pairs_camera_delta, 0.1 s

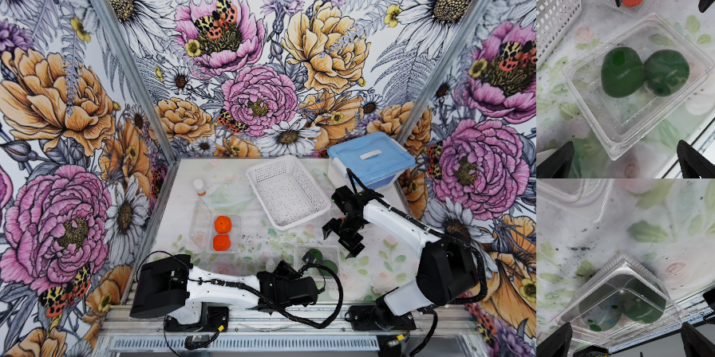R 246 244 814, -18 75 64, 66 57 -49, 92. L 108 328 764, 45 5 89, 75 52 -40, 91. Camera 891, 0 -64 -77

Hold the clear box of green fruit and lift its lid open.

R: position x=+0 y=+0 z=+2 rotation rx=+0.5 ry=+0.1 rz=-0.1 grip=+1 | L: position x=+0 y=+1 z=+2 grip=+1
